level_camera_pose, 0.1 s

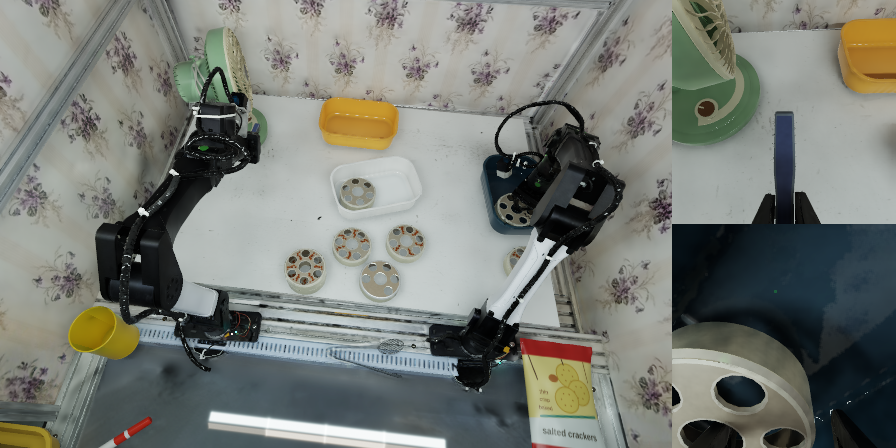R 520 847 546, 2 100 3, 72 -3 69, 53. L -210 686 618, 14 63 77, 98 0 -18, 10. Camera 894, 0 87 49, 100 0 0
R630712386502600503572497569053 L447671404514563577598500482010

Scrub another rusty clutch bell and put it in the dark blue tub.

R630716386500600499572501569057 L447671404514563576598500482000
